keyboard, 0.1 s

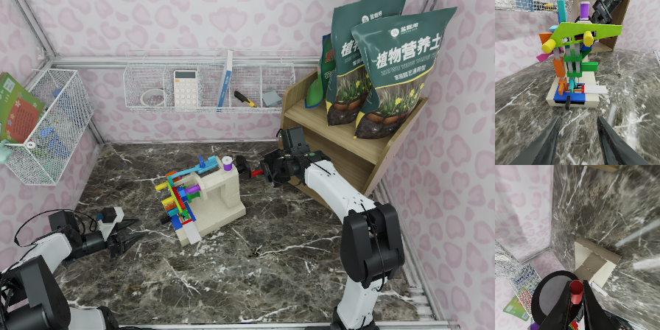R 33 700 561, -57 69 44, 35 69 -64, 16. L -329 749 391, 80 30 52, 54 1 -84, 49. Camera 879, -1 77 64, 100 1 0

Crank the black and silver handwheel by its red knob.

R> x7
